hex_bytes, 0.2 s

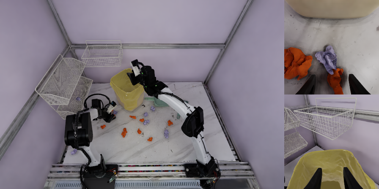R -72 564 637, -64 20 74, 76 -1 65, 35. L -232 883 500, 38 83 41, 74 -1 -67, 52. Camera 904, 0 78 63, 100 0 0

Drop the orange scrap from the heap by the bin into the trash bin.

8008008008008008009DB8037FC7FF800800800703
